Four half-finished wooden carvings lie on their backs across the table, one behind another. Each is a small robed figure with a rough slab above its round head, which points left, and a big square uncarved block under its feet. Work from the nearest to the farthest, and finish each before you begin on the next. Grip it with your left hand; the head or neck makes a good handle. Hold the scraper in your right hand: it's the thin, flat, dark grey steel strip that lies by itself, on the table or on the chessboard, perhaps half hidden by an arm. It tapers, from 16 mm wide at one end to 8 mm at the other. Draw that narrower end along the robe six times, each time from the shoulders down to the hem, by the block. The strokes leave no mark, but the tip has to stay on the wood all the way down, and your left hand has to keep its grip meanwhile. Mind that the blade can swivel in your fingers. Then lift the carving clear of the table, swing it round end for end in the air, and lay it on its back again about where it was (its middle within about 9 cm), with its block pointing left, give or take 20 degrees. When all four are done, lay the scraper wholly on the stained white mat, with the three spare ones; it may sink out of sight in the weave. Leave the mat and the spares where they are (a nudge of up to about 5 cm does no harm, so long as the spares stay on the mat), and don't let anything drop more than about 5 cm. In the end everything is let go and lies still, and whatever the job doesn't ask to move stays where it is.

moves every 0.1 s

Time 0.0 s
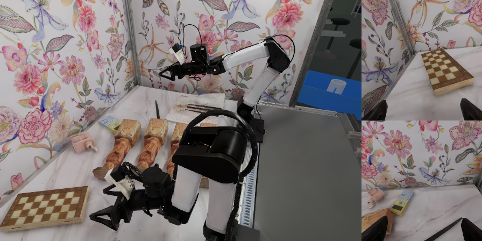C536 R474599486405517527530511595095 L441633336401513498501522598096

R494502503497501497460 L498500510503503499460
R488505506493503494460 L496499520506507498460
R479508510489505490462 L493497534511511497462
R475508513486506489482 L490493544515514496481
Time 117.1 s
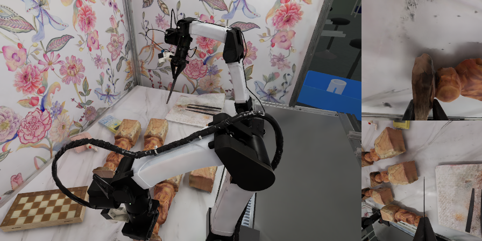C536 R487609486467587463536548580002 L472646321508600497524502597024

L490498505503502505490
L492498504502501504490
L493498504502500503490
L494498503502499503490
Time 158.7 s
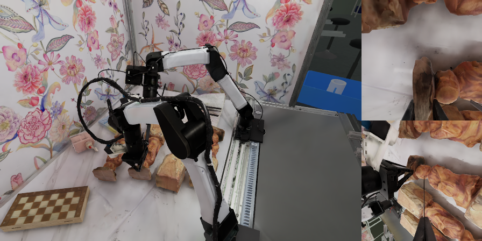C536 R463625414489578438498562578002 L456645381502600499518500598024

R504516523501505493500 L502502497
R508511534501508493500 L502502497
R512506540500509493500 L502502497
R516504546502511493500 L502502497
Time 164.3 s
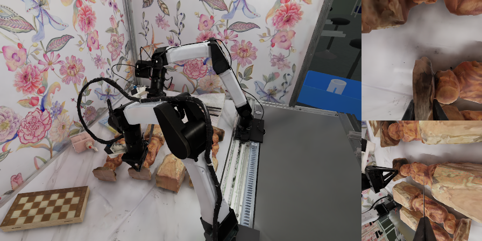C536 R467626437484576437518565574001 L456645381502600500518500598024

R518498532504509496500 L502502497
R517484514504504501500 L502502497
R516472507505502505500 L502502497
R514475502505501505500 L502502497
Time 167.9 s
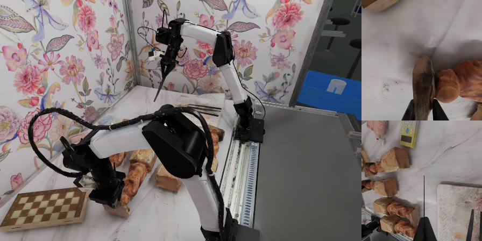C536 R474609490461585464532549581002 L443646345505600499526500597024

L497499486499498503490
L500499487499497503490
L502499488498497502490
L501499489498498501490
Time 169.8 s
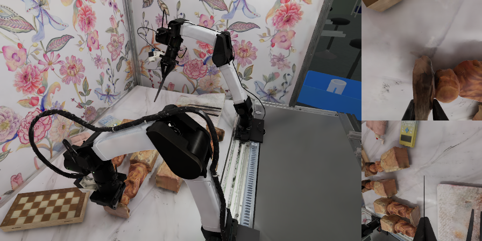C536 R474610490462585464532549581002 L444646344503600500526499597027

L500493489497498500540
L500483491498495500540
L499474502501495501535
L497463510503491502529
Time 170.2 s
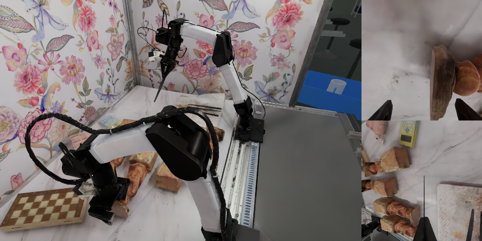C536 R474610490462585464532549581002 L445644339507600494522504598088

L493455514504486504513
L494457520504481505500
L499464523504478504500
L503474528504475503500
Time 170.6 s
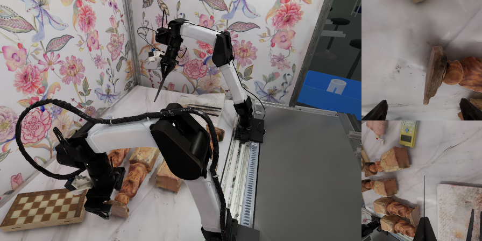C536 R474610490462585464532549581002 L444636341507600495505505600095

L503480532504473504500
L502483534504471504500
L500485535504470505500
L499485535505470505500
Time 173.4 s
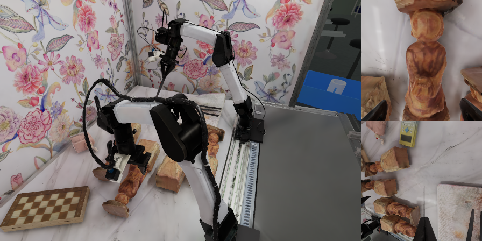C536 R474610490462585464532549581002 L453640374503600496403504524095

L500490517506499501500
L501492515505500500500
L502495509504500500500
L502499504
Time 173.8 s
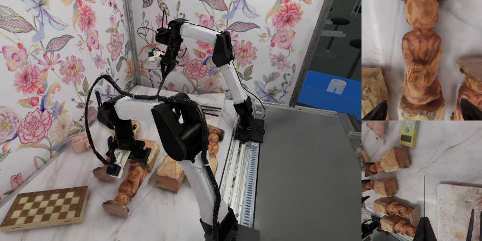C536 R474610490462585464532549581002 L453638377502600501403502524095

hold
hold
hold
hold
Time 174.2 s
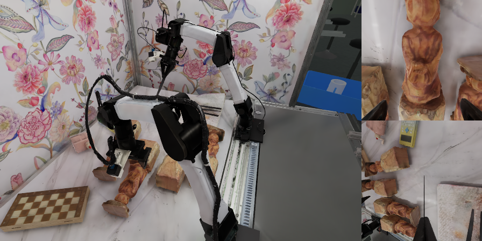C536 R474610490462585464532549581002 L453638378502600502403502523095

hold
hold
L501500498
hold
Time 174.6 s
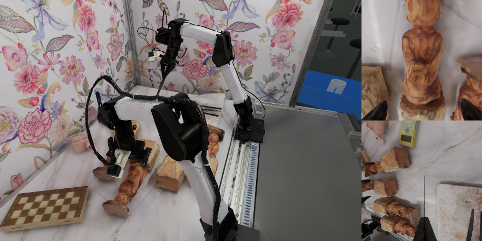C536 R474610490462585464532549581002 L453638378502600502403502523095

L501507501
L501514503500502500500
L501524504
L499527506
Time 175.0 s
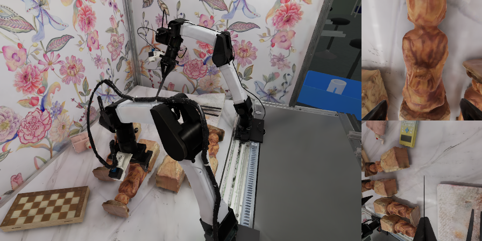C536 R474610490462585464532549581002 L454642378503600501403503524095

L498523505
L497522505
L497522504
L498522503
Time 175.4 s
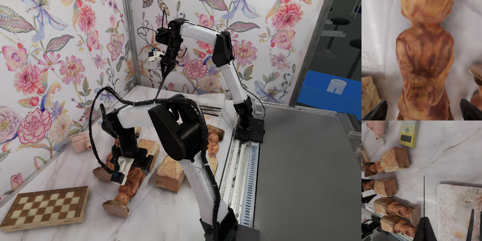C536 R474610490462585464532549581002 L454649378502600502403502524095

L498520503
L498515503
L498513503
L500513502
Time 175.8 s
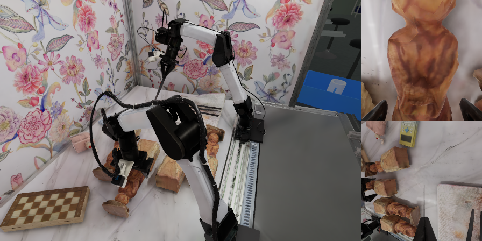C536 R474610490462585464532549581002 L454651379502600502403501524095

L501515501
L501516500
L500514501
L500511501
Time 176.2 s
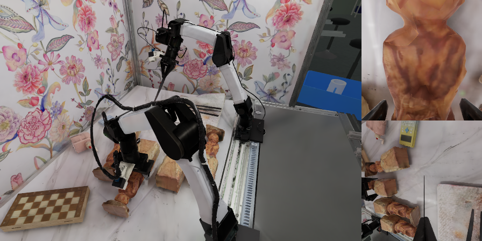C536 R474610490462585464532549581002 L454654379502600502403501525095

L500508501
L501507500
L501506500
L501506500
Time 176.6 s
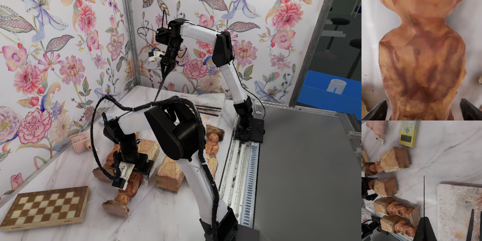C536 R474610490462585464532549581002 L454655379502600502403501525095

L502506500
L501504500
hold
hold
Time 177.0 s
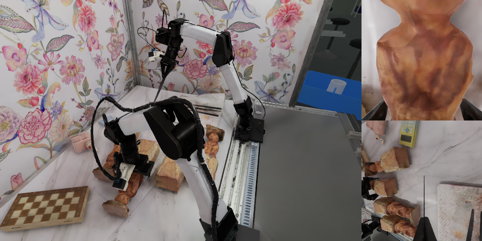C536 R474610490462585464532549581002 L454656379502600502403502525095

hold
L500500499499501500460
L500500499499501500460
L499500500500500500460
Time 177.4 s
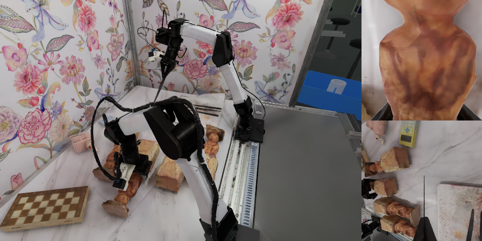C536 R474610490462585464532549581002 L454656379503600501403502525077

L499500500500500500460
L499500500500500500460
L499493500
L499486500
L499472500
L499457500
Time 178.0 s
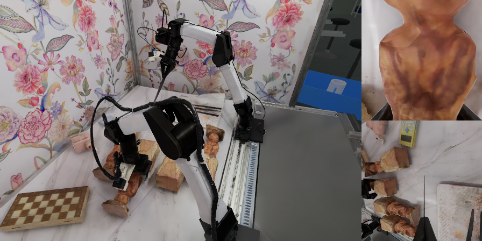C536 R474610490462585464532549581002 L454656378504600500403504525078

L499439500
L497424503503500503490
L496423505504500504490
L499427503505500504490
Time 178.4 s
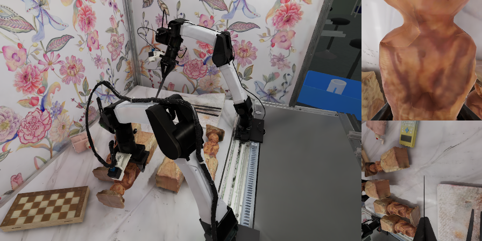C536 R474610490462585464532549581002 L453643379505600498403505525078

L503443499504500503490
L506458497503500502490
L505466498504500502490
L502468500505500503490
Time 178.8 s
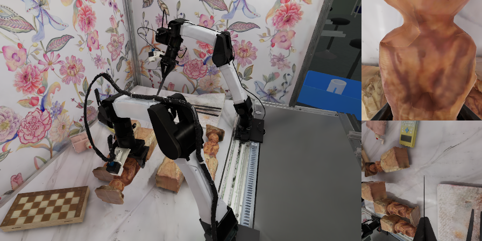C536 R474610490462585464532549581002 L454638378507600495403508525078

L499468503506500505490
L498468504507500505490
L498470505507501506490
L499474503506500505490
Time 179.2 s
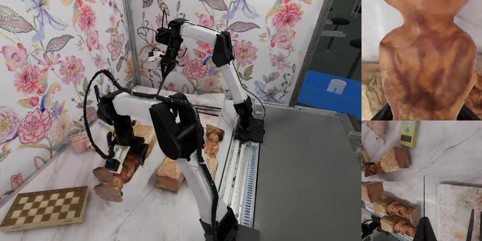C536 R474610490462585464532549581002 L454634379505600497403505525078

L500480502504500504490
L500489501503500502490
L499499502
L499505502
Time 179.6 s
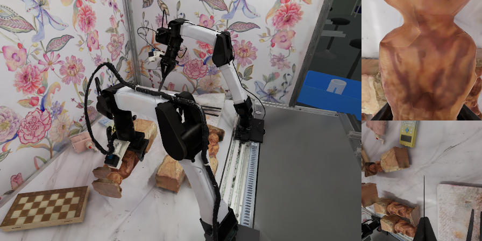C536 R474610490462585464532549581002 L454629378502600500403502525078

L499506502
L499505502
L499505502
L499505502
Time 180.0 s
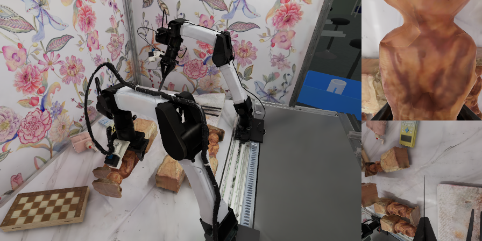C536 R474610490462585464532549581002 L454629379502600501403501525078

L499505501
L500505500
L500505499
L501505499
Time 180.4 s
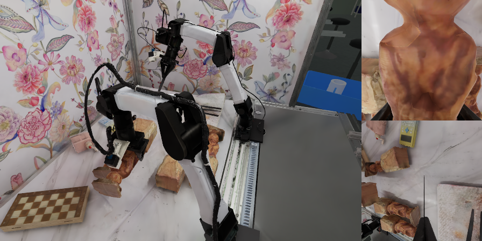C536 R474610490462585464532549581002 L454629379501600502403501526078

L501504499
L501503500
L500503500
L500503500
L500503499
L500502500
L500502500
hold
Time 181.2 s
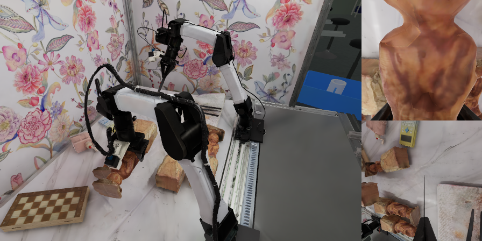C536 R474610490462585464532549581002 L454630379502600501403502525078

hold
hold
hold
L501499502500505500490
L502499503500510500490
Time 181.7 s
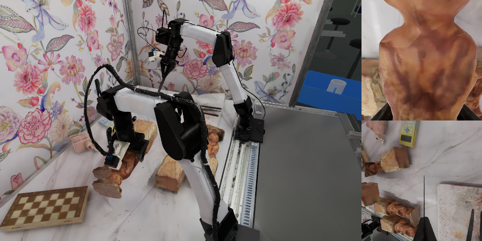C536 R474610490462585464532549581002 L454630379502600501404502527078

L503499506500517500490
L503499508500522500490
L504498510500526500490
L504497512500528500490
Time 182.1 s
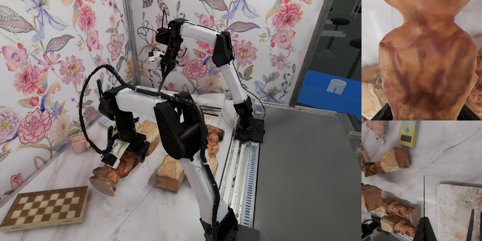C536 R474610490462585464532549581002 L455632381504600500411503546078

L503494512501530501490
L503493512501530501490
L503493511501530501490
L503494511500530501490
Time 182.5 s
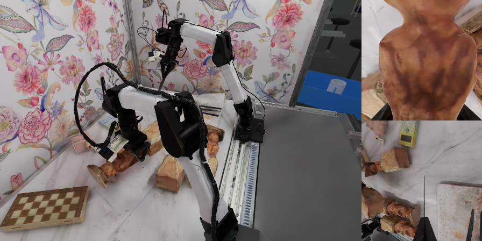C536 R474610490462585464532549581002 L455631384503600500428503569078

L504495510500531500490
L505495510500531500490
L505494509500531500490
L505494509500531500490
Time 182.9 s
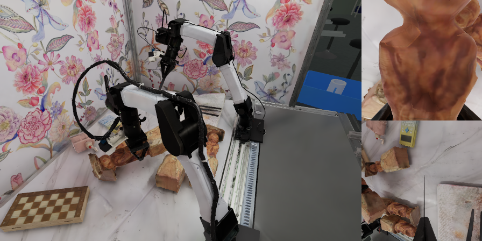C536 R474610490462585464532549581002 L456632387503600499451503587078

L505494509500531500490
L505494510500531500490
L505495509500531500490
L506495509500531500490
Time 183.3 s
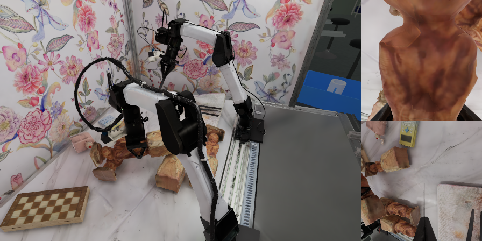C536 R474610490462585464532549581002 L457632391503600499478502598078

L506495509499531500490
L505495509499530500490
L505495510499530500490
L505495508499530500490
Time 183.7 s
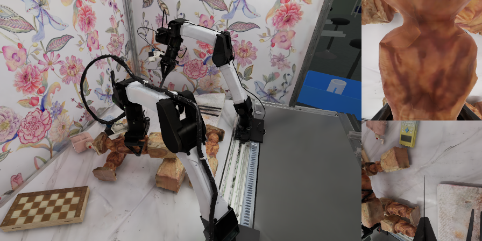C536 R474610490462585464532549581002 L457632395502600498507502600077

L506495507499531500490
L506494507499531500490
L506494507499531500490
L506495507499531500490
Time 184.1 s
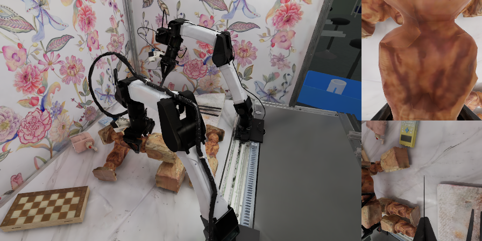C536 R474610490462585464532549581002 L458631398502600498536501593077

L506495507499531500490
L506495507498531500490
L506495507498531500490
L506495507499531500490
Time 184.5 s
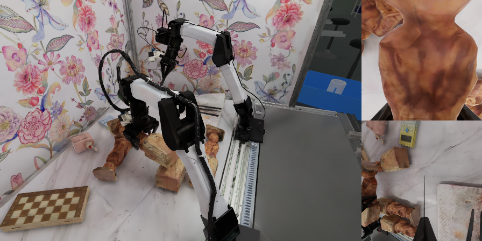C536 R474610490462585464532549581002 L460632402501600498562501579077

L507496506498531500490
L506495505498530500490
L506495506498530500490
L506495506498531500490
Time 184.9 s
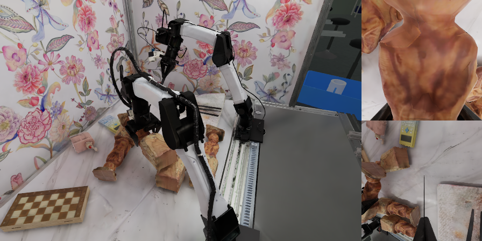C536 R474610490462585464532549581002 L461632405501600498582500557077

L506495505498531500490
L506495505498531500490
L506496505498531500490
L505495505498531501490
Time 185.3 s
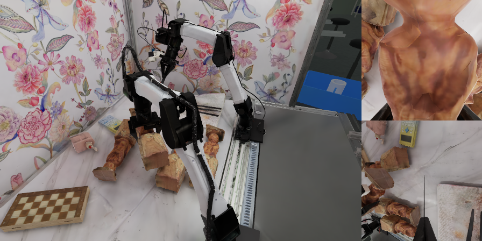C536 R474610490462585464532549581002 L463632409501600498595500531077

L506495505498531501490
L506495504498531501490
L505494504498530501490
L505494504499530502490
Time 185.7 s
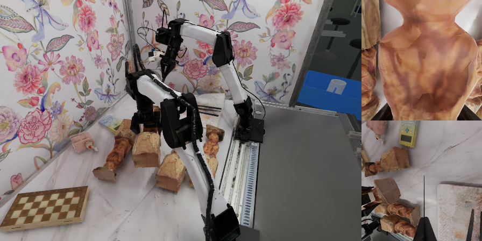C536 R474610490462585464532549581002 L464632412501600498600499502077

L504497504499529502490
L504499504499528502490
L503511504498523502490
L501523503498519502490
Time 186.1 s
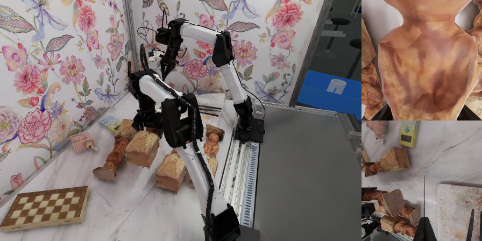C536 R474610490462585464532549581002 L466633414500600498597499477077

L499535501498512502490
L498540499498507502490
L496533501500504503490
L494523504502502504490
